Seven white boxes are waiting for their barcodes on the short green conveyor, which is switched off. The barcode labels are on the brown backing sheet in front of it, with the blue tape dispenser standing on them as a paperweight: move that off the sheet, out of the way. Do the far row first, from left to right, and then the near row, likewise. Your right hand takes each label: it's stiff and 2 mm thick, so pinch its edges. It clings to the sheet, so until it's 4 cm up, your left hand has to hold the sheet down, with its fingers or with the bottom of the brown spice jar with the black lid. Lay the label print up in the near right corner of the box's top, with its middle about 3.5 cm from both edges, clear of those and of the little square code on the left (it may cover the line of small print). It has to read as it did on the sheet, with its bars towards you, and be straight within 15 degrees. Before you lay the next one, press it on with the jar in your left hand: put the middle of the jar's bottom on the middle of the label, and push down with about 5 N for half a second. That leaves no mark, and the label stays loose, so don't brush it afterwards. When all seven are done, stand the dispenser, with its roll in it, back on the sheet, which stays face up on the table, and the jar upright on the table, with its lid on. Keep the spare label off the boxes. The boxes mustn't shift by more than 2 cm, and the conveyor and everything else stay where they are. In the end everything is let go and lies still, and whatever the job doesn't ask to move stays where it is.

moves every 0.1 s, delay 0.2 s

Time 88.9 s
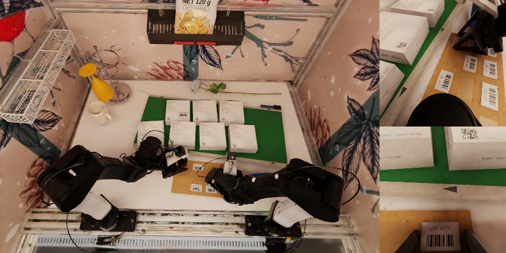C557 R541720337508568573599499490054 L498707336582554519521501402043

L499505496
L499505496
L499504496
L499505496
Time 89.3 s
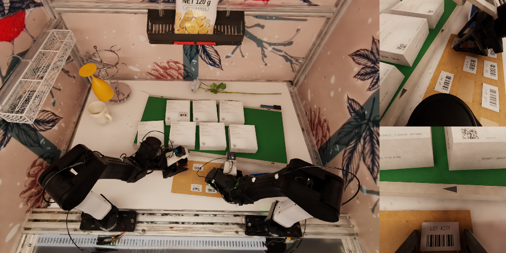C557 R541720337508568573599499490054 L498707336583553519521501402043

L499504496
L499504496
L499504496
L499504496
L499504496
L499504496
L499504496
L499504496
L499504496
L499504496
L499504497
L499504497
R500500500500500500482 L499504497
R500500500500500500482 L499504497
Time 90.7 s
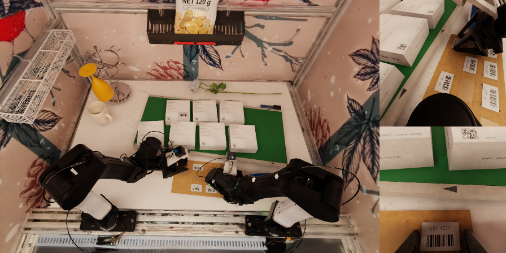C557 R541720337508568573599499490054 L498707336583553519521501402043

R501500500500500499490 L499504497
R501500500500500499492 L499504497
R501500500500500499492 L499504497
R501500500500500499492 L499504497
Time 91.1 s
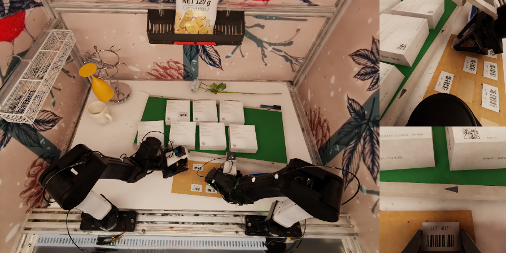C557 R541720337507568573599500490044 L498707336583553519521501402043

R501492505 L499504497
R501485509 L499504497
R501470508 L499504497
R501457508 L499504497
R497459508503500503490 L499504497
R497456507504500503490 L499504497
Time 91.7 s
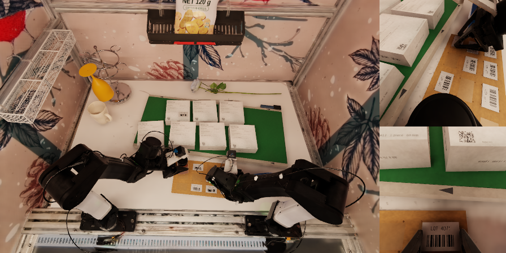C557 R543716337510571570599495491044 L498707336583553519521501402043

R501456505 L500504497
R501454505503500502490 L500504497
R500451508504501503490 L499504497
R503455509504501502490 L499504497
